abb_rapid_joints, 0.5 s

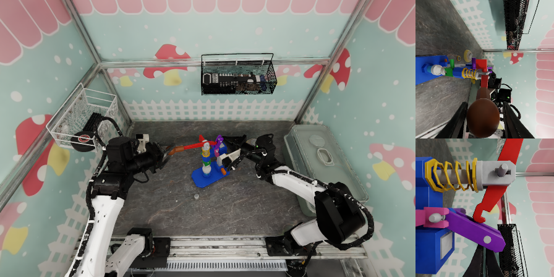R joints 26 86 49 35 -27 -90, 375 -31 271, 59 80 -5, 2 4 100, 2. L joints -4 53 62 -36 42 -66, 268 181 339, 64 -70 -32, 15 -30 94, 42. Camera -115 47 883, 63 -1 -78, -1 -100 0
T_ROB_R: MoveAbsJ [26.4,86.2,48.9,34.5,-26.9,-90.5], vmax, fine, tool0;
T_ROB_R: g_MoveTo 1.8;
T_ROB_L: MoveAbsJ [-3.8,52.9,62.3,-35.9,41.7,-66.2], vmax, fine, tool0;
T_ROB_L: g_MoveTo 41.8;

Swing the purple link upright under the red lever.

T_ROB_R: MoveAbsJ [27.1,84.7,49.2,34.2,-26.6,-90.5], vmax, fine, tool0;
T_ROB_R: g_MoveTo 2.4;
T_ROB_L: g_MoveTo 41.0;
